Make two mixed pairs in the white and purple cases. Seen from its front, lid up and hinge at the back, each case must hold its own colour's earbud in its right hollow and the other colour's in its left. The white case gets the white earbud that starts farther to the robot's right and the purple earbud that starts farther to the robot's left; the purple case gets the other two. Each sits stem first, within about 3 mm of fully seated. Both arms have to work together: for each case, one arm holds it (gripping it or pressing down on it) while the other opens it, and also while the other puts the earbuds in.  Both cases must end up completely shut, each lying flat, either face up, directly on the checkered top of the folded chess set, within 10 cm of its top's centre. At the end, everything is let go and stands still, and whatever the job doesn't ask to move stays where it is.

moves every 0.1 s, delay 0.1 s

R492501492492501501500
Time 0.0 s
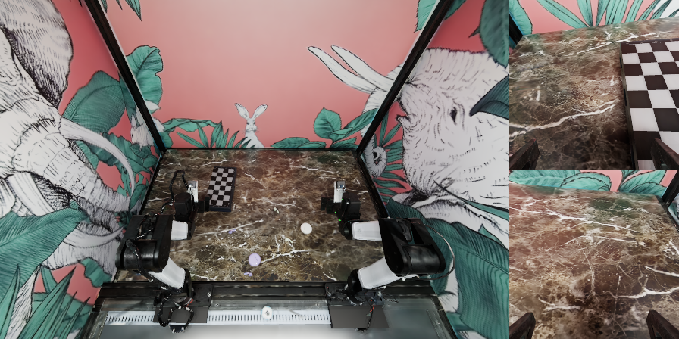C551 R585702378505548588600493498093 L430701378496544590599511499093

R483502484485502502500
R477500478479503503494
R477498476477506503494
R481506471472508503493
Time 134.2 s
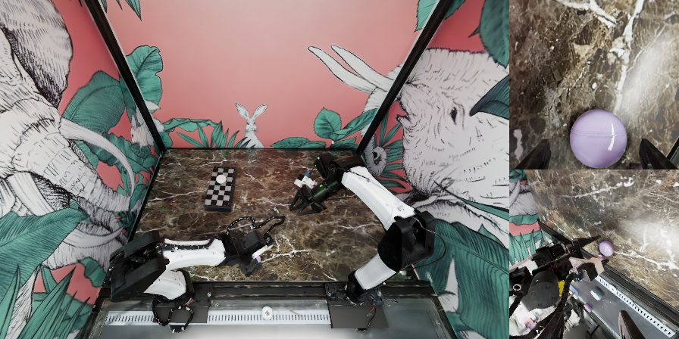C551 R531665338431568476570571499045 L496714310533593517547499412073

L503509498
L503506499
L503504499
L502503498
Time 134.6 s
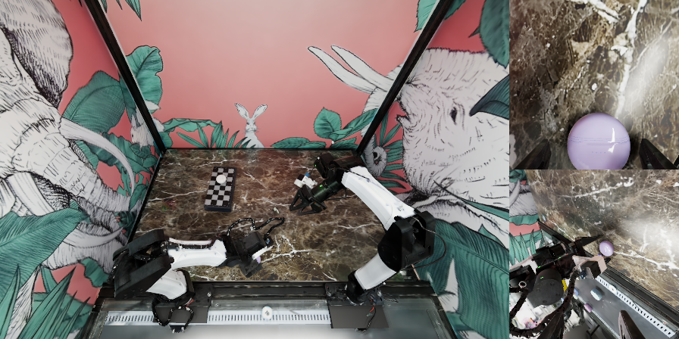C551 R531665338431568476570571499045 L496716310533593517547499412073

L501504498
L501504497499502501500
L500503497
L500502498
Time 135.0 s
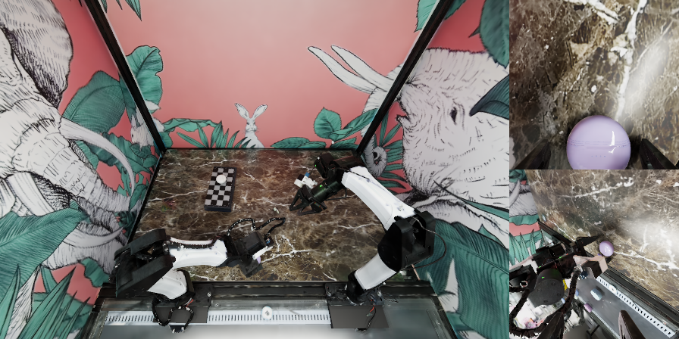C551 R531665338431568476570571499045 L496717311533593517547499412073

hold
hold
L500500499499501500460
L500500499499500500460
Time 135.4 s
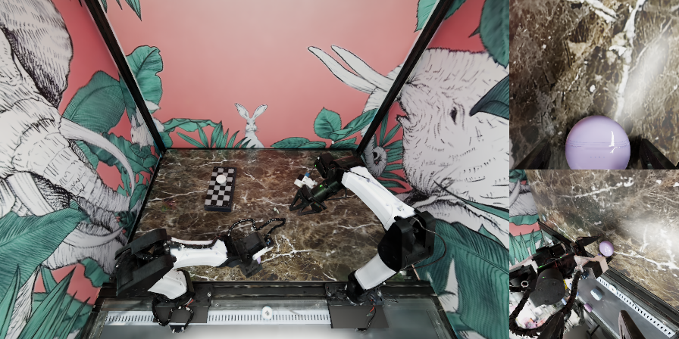C551 R531665338431568476570571499045 L496717310533593517546500411064

L500500499499500500460
L500500500500500500460
L500500500500500500460
L500500500500500500460
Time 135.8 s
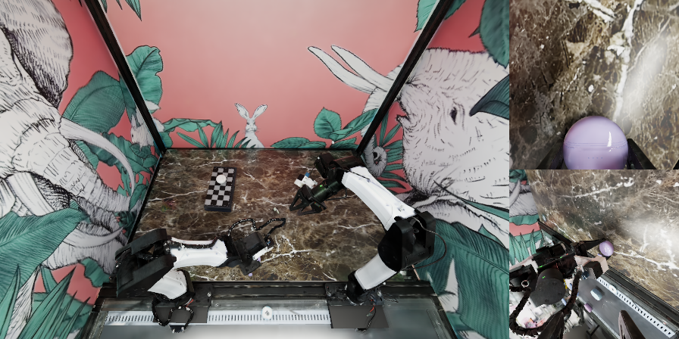C551 R531664338431568476570571499045 L497717310533593516546499411049

L500486501
L501471501
L505458506500498495490
L511449512501497489490
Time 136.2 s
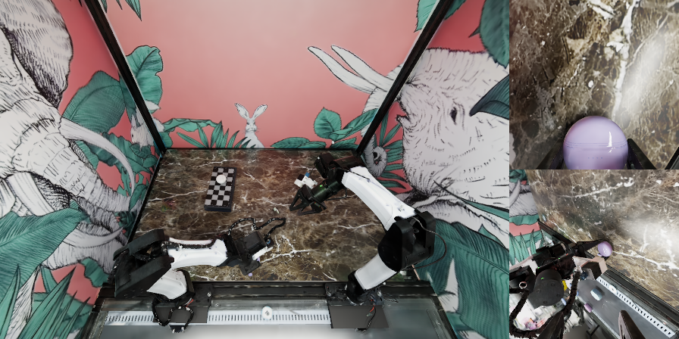C551 R531664338431568476570571499045 L496714310533593516545499411049

L508462510501498491490
L509467514500496489490
L513467517500496486490
L514466518501496485490
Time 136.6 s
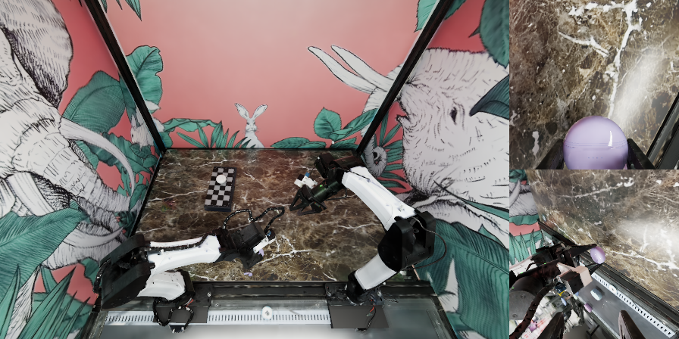C551 R531664338431568476570571499045 L499704313541590517548495412049

L520458522503496480490
L525453524504496477490
L525456523504496478490
R489493507504498500500 L527453525504495477490
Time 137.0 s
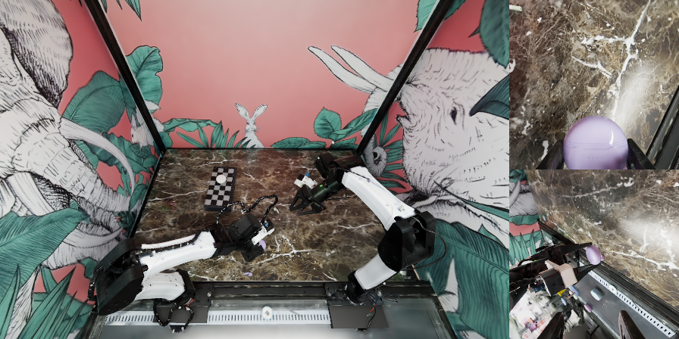C551 R531664338431568476570571499045 L502697318552583519551488415049

R479486515508496500500 L527450526504495476490
R474483520510495500500 L525451525504495477490
R477490520509497500500 L527446527505494474490
R483501516506499498500 L527445526505494473490
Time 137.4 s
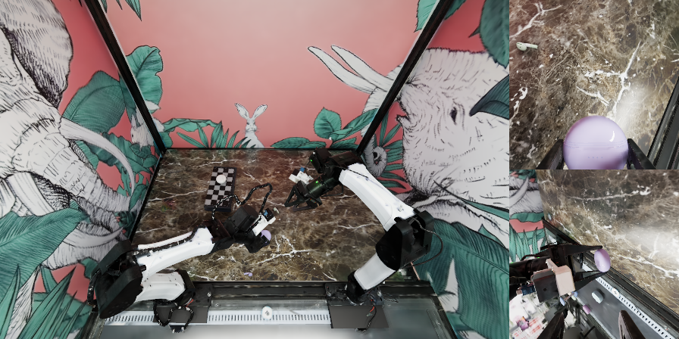C551 R525659340430568477568573508045 L507690324563574523552481417049

R488506512504500497500 L525447525505494475490
R490507511504500497500 L523447524505495476490
R492508510504501497500 L521450522505496478490
R494508510504501498500 L519454521505496480490
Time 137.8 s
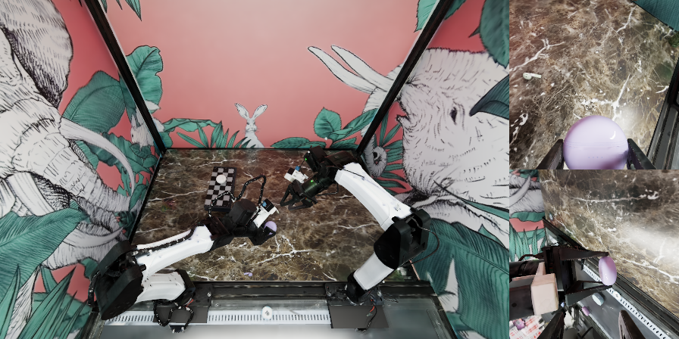C551 R522659340431568477568572509045 L512682329574562527552473419049

R495509509503501498500 L516458519505496483490
R496510507503501498500 L515462516504497485490
R497509506503501497500 L513466515504497487490
R497508505503500497500 L511469514504497488490
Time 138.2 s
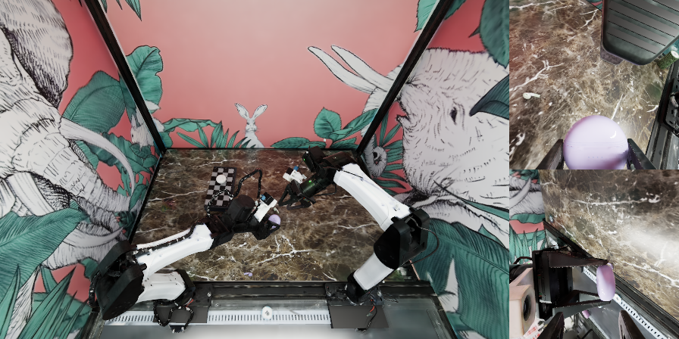C551 R521660340431569478568572509045 L515676332579553530551468420049

R497507505503500498500 L508473512504498490490
R496509503503501498500 L507475510503498492490
R495510502503501498500 L506477509503499493490
R495508502504501498500 L505478509503499493490
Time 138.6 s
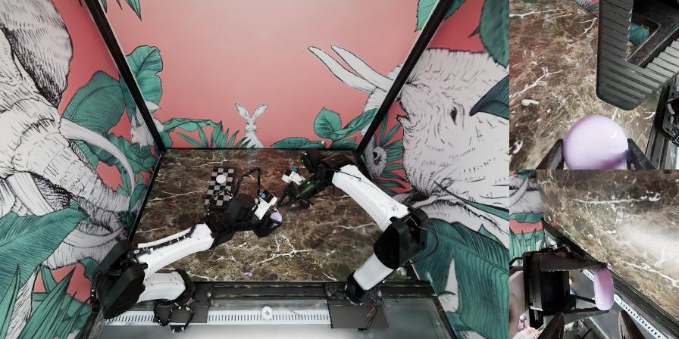C551 R520662339431569477569572509045 L517674334581550531551467421049

R496504505505501499500 L505479508503499494490
R498502507505501499500 L505479508504499494490
R499502507504501499500 L505481507504499494490
R499502507504500498500 L503487505503499496490
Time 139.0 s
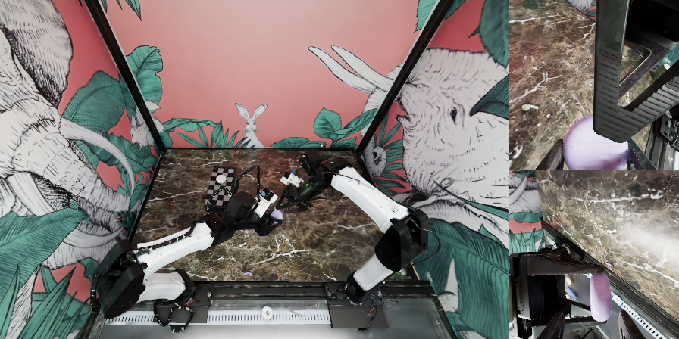C551 R519662339431569477569572509045 L517671335582547532550466420049

R500502506504500498500 L501494503
R499502506504500498500 L500497501
R499501505503500499500
R499500504
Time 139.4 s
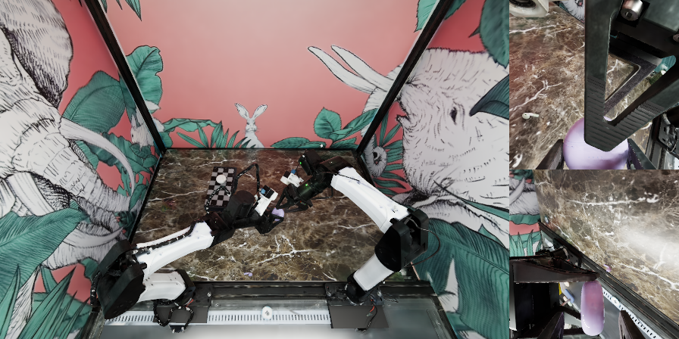C551 R519663339432570479570571510045 L518669336583545533550466420049

R500499503
R500499502
hold
hold
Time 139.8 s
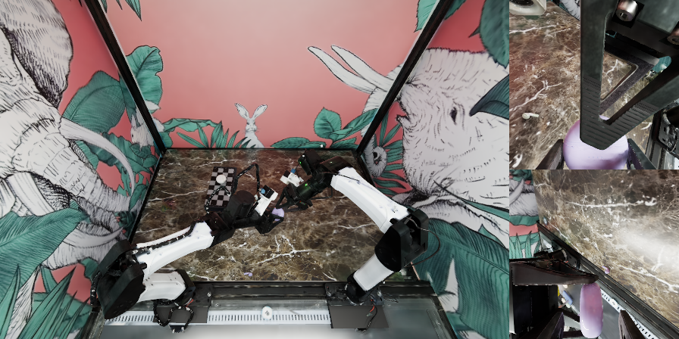C551 R519663340432571480570570511045 L518669336583545533550466420049

hold
hold
hold
hold
